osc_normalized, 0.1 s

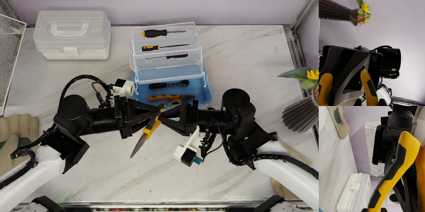R 239 -8 242, 12 98 -14, 9 12 99, 12. L 237 13 281, 16 -99 0, 19 3 98, 13. Camera 1 4 855, 41 0 -91, 0 -100 0

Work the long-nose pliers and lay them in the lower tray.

[-0.014, 0.001, -0.032, 0.046, 0.081, -0.011, 1.00, -0.001, 0.003, 0.023, -0.039, -0.078, 0.016, 1.00]
